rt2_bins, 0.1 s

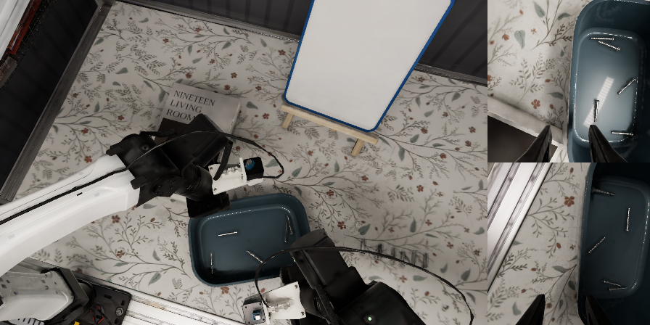R 136 -94 103, -2 33 -94, 88 46 15, 40. L 267 71 103, 9 -40 -91, -88 -46 12, 36. Camera 136 -5 750, 31 8 -95, 27 -96 0

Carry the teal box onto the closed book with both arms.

0 129 127 128 128 129 127 144 128 128 128 128 128 128 153
